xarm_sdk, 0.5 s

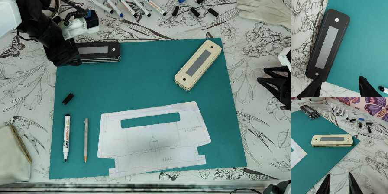R 314 -350 108, 63 62 -47, 70 -71 1, 30. L 425 139 92, 9 -31 -95, -94 -35 3, 59. Camera 23 -24 712, 39 -3 -92, -7 -100 0
right.set_servo_cartesian([314.2, -349.8, 108.3, 178.5, -62.0, 46.1])
right.set_gripper_position(273)
left.set_servo_cartesian([424.6, 139.2, 92.4, 178.3, -18.9, -69.0])
left.set_gripper_position(550)

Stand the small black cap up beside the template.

right.set_servo_cartesian([314.2, -349.8, 108.3, 178.2, -62.1, 46.4])
right.set_gripper_position(276)
left.set_servo_cartesian([348.7, 164.7, 62.2, 182.5, 8.6, -39.6])
left.set_gripper_position(332)
